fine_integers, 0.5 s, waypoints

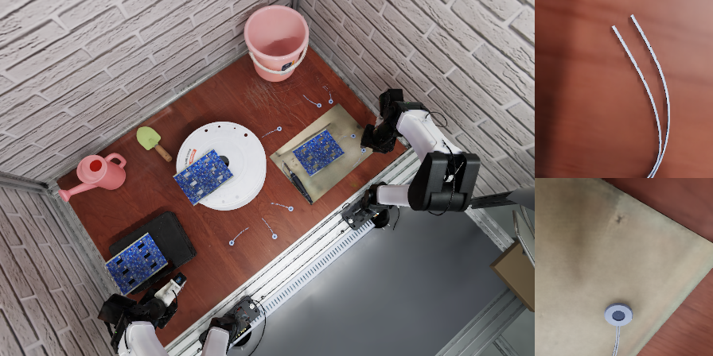R 156 -435 57, -2 4 -100, -87 -50 0, 36. L 187 423 20, 3 2 -100, -97 -24 -3, 36. Camera 145 41 918, 17 -14 -98, -63 -78 0
15623,-43530,5696,-27001,15623,520,3554,18739,42315,1990,-24477,19154,-179,3573

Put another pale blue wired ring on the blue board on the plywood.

16210,-44198,5610,-26974,15986,29,3578,18164,41912,1040,-24705,19337,12,3550
